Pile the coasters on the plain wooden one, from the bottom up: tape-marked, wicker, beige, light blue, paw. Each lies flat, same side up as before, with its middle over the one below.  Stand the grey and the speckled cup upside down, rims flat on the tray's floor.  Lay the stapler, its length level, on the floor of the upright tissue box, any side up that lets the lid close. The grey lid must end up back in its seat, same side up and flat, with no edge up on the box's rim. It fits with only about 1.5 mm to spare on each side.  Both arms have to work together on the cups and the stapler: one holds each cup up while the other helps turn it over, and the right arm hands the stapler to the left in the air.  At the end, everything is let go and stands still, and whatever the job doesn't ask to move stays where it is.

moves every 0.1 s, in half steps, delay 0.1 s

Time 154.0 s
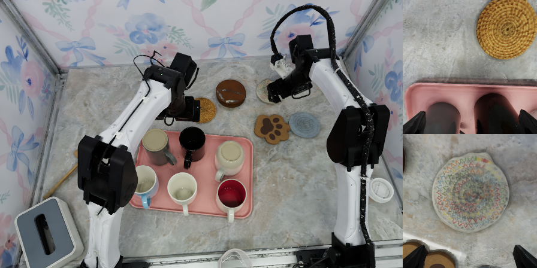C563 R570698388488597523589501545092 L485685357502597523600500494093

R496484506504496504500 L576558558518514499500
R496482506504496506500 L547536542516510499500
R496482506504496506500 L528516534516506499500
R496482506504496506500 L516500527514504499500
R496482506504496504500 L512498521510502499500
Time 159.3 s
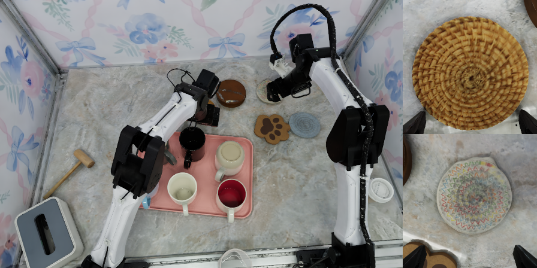C563 R569697389485596523588502547092 L499708369505595531599500483093

L500494504
L500494506
L500494506
L500494506
L502494506
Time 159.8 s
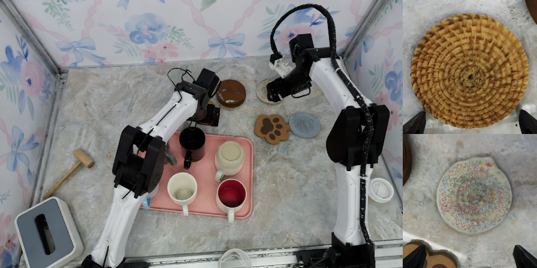C563 R569697389485596523588502547092 L499708369505595529599501483093

L502494506
L502494506
L500494504
L500494504
L500494504
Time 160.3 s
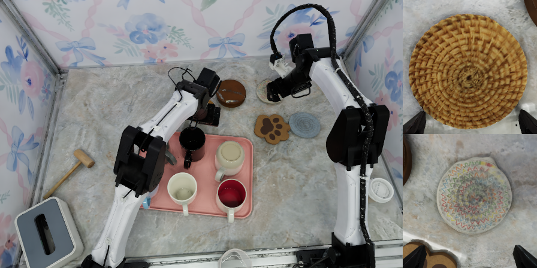C563 R569697389485596523588502547092 L499708369505596528599500483093

L500496504
L502496504
L502496502
L502496502
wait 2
L498498502
hold
L498498504
L498500506
L497500508
L499500512
L499502514
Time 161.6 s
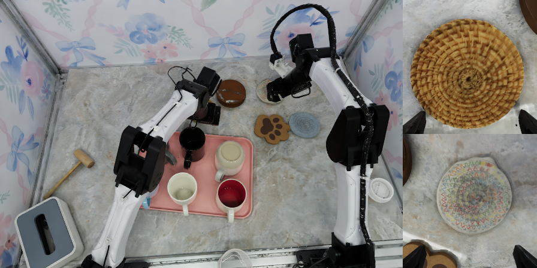C563 R569697389485596523588502547092 L500707370506595530599500483093

L497508514
L493510508
L490512503496500504500
L488512497496500504500
L488512497
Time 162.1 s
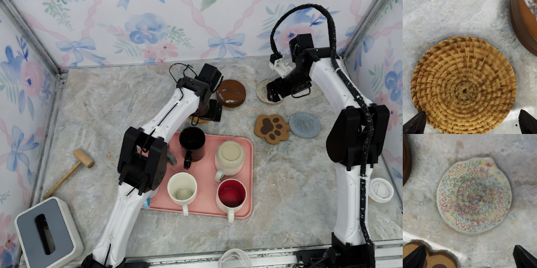C563 R569697389485596523588502547092 L501707373506595531599499483093

L488512497
L488510497
L488510497
L490510497
L492510497
L494510498
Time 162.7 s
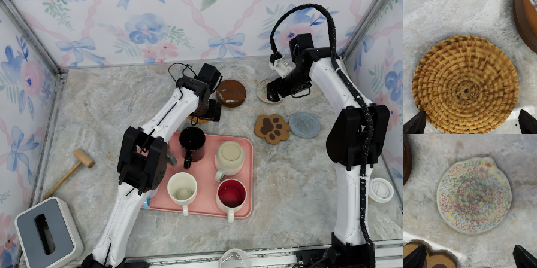C563 R569697389485596523588502547092 L500707373506595530598500483093

L494510498496500502495
L494508498496500502495
L496508496498500502495
L500508496498500500495
L500508494498500500495
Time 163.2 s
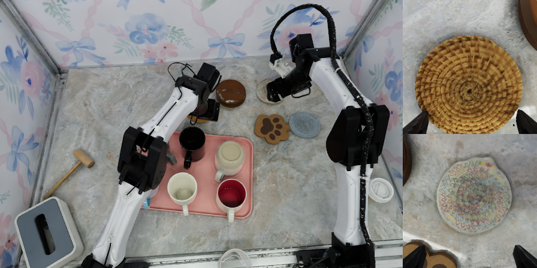C563 R569697389485596523588502547093 L499707373505595530599501483087

L502508494
L502508494
L502508494
L502508494
L502508494
L502508494
L502508494
L500508494
L502508494
L502508494
L502508494
L502508494
L502504494
L502502494
L501496492
L501488492
L499486484494500500510
L496486478492498501510
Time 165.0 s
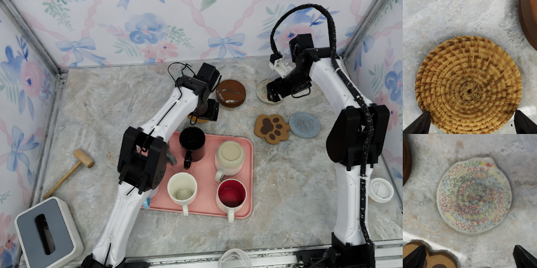C563 R569697389485596523588502547093 L499707373505595530599501483085

L492488469490498501506
L491488463488496501500
L491488461486496501500
L493488463488496501500
L494486469490496499500
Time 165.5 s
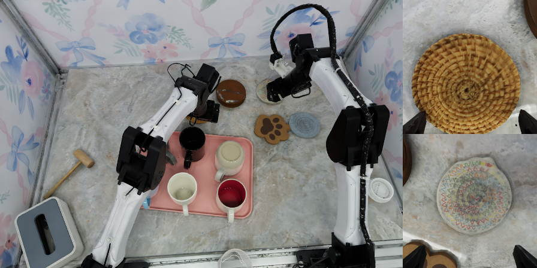C563 R569697389485596523588502547093 L498707372503596529599502483092

L496486472490496499500
L498488476490496499500
L500488476492496497500
L500492478492496497500
L500494478492496497500
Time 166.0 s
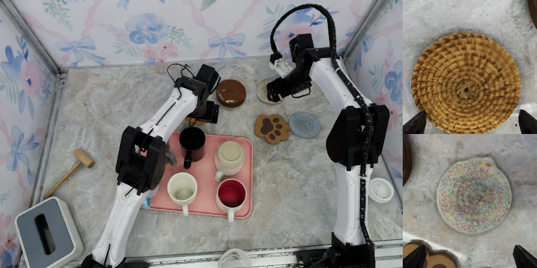C563 R569697389485596523588502547093 L498707371503596528599502483092

L500500478490496499500
L500502476490496499500
L500506476490496499500
L500510478490496499500
L500510476490496499500
L500512476490496499500
L500512476490496499500
L500512478490496499500
L498512478490496499500
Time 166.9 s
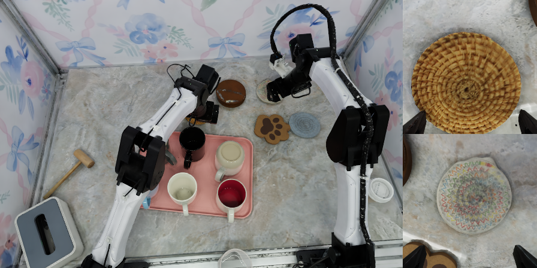C563 R569697389485596523588502547093 L498707371503596528599502483092

L500512476490496499500
L500512478490496499500
L500512478490496499500
L500512476490496499500
L500512478490496499500
L500508478490496499500
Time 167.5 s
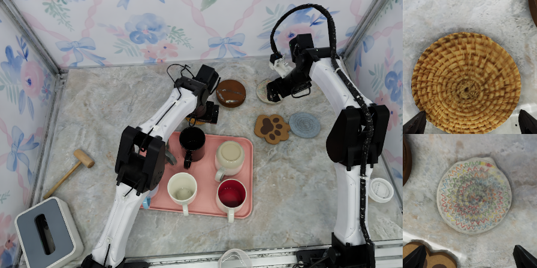C563 R569697389485596523588502547093 L498707371503596528599502483092

L499504480490496499500
L499494482492498499500
L499484484494498500500
L499474486494498500500
L499464486494498500500
L497462482494498498500
L499456488498498496500
